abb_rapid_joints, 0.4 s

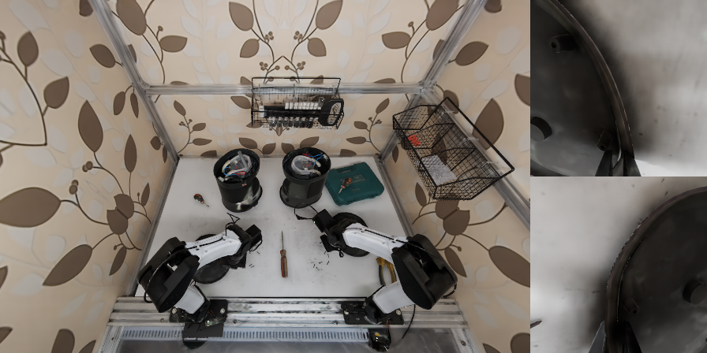R joints 32 90 44 -37 24 12, 255 -222 18, 30 -27 -91, 27 -90 35, 9. L joints -43 88 44 -59 -14 -42, 161 217 19, 1 32 -95, -2 -95 -32, 8. Camera -97 55 909, 61 2 -79, 1 -100 -2
T_ROB_R: MoveAbsJ [31.9,90.0,43.8,-37.4,23.6,12.0], vmax, fine, tool0;
T_ROB_R: g_MoveTo 9.3;
T_ROB_L: MoveAbsJ [-42.7,87.8,43.5,-59.1,-14.3,-42.3], vmax, fine, tool0;
T_ROB_L: g_MoveTo 8.2;

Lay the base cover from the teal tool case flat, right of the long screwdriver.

T_ROB_R: MoveAbsJ [31.8,90.3,43.9,-38.1,22.6,12.8], vmax, fine, tool0;
T_ROB_R: g_MoveTo 0.0;
T_ROB_L: MoveAbsJ [-42.8,89.2,43.5,-60.0,-15.2,-42.6], vmax, fine, tool0;
T_ROB_L: g_MoveTo 0.0;
